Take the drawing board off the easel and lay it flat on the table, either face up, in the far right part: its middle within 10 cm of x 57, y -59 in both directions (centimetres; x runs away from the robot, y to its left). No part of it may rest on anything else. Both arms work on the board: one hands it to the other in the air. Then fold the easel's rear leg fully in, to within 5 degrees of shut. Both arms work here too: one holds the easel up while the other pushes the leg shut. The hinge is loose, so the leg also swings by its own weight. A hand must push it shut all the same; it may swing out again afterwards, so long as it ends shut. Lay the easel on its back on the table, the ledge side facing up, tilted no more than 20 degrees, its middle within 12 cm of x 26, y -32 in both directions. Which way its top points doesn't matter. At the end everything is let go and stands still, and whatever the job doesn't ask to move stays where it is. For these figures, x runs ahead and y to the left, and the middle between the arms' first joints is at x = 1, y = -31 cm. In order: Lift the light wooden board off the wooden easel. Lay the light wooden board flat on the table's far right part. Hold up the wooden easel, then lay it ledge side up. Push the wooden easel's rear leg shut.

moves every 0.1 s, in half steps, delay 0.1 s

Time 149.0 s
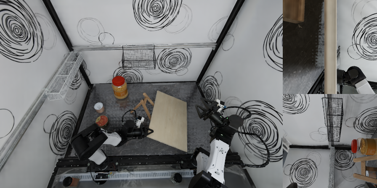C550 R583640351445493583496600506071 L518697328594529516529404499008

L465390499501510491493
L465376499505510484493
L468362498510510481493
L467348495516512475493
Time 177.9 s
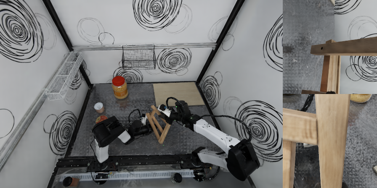C550 R530685354429556542542487590018 L529703340592522532524403497000

R498518503 L440528460498516503500
R498500506 L398514462493514507500
R498494506 L371506475489510509500
R497520508489504483490 L362484495490504508500
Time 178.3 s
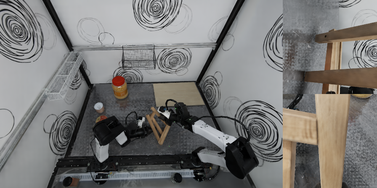C550 R530689354429556542542487590018 L517703336593522529524403498000

R496544509477508466490 L362480502487504508500
R482558517470506451490 L366474510488500507500
R477558521467506445490 L370476512488498507500
R478566519466504439490 L392490508486498507500
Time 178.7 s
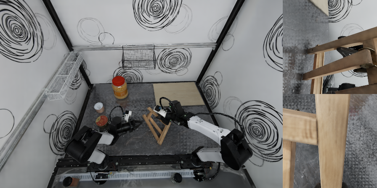C550 R525694357439571535540490591018 L494688345591515539520402492000

R483570515464504438490 L414500508486498507500
R491574511465504436490 L453514498482504505500
R496576507465504436490 L479524491483506503500
R501574503469502439490 L497532483483508503500
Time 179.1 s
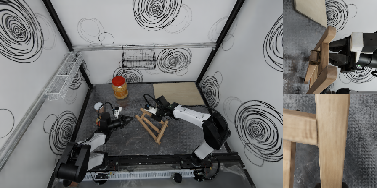C550 R518702361457587524538493592018 L484684348589516542521403493000

R503572502469502441490 L499528487486506503500
R507566500474502449490 L497526491488504504500
R510560499476502456490 L497524493489504502500
R516550498481500463490 L496520495491502503500
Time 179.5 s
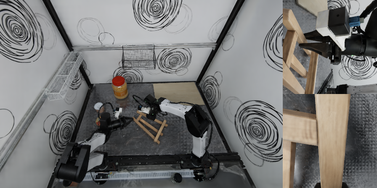C550 R514712363479597511536497593018 L484686346590518539522402495000

R518546495483500467490 L497514498494500501500
R515542495487500472490 L498508499
R513542499489498473490
R514534497492498480490
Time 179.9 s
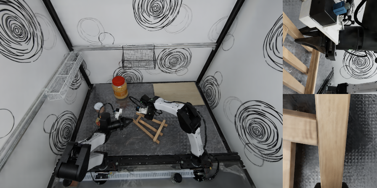C550 R513717364490599505536499593018 L483688346590520538522403498000

R514526497494498484490
R515520495496498488490
R515518495496498488490
R515518495496498488490
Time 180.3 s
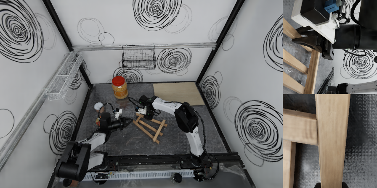C550 R513718364493600504536499593018 L483688346590520538522403498000

R515518495496498488490
R515516495495498489490
R513514494496498492490
R513512494497498493490
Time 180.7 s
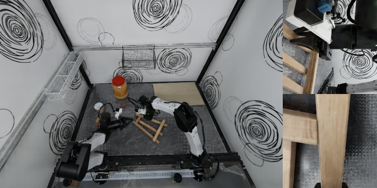C550 R513719364495600503536499593018 L483688346590520538522403497000

R511508495
R511508495
R511508495
R511508495
R511506495
R509506497
R509506497
R509506497
R508506498
R508506498
R508506498
R508506498
R508506498
R508506498
R508506498
R508506498
R508506498
R508506498499500497525
R508506498499500497525
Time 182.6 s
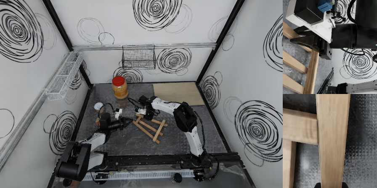C550 R513720364495600503536499593021 L483688346590520538522403498000

R507506497499500497520
R494490501
R488476504502504508500
R486476503502504508500
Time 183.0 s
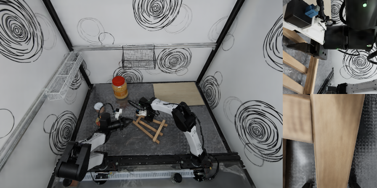C550 R516723363500600502534498594042 L483688346590520538522403498000

R496450495498504503500
R505422484494502498500
R502392489494502501500
R499374494498502503500
R493378500503502507500
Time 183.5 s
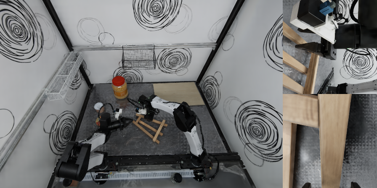C550 R515713364501600500534499594042 L483688346590520538522403498000

R490392501503502509500
R497430493501502506500
R504458491
R503476488
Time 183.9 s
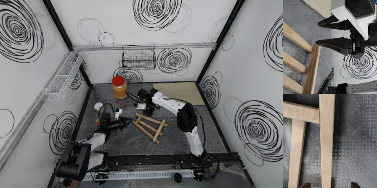C550 R514702365499600503534498594042 L483688346590520538522403498000

R500478493
R498478496
R497478498501502506500
R496478499503502507500
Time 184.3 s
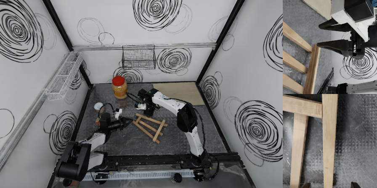C550 R515702364500600501534499594042 L483688346590520538522403498000

R496480499503502507500
R496486499
R496496499
R497504501
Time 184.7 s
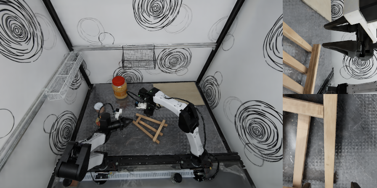C550 R514699364497600503535498594042 L483688346590520538522403498000

R499506502
R499506502
R499506502
R499506502
R500506500
R500506500
R500506500
R500506500
R500506500
R500506500
R502506501
R502506501
R500504500
R500504500
R500504500
R500504500
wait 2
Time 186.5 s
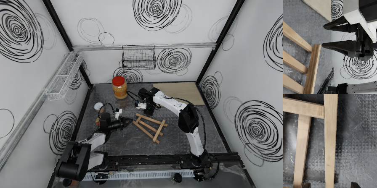C550 R514699364497600502535499594042 L483688346590520538522403498000

done
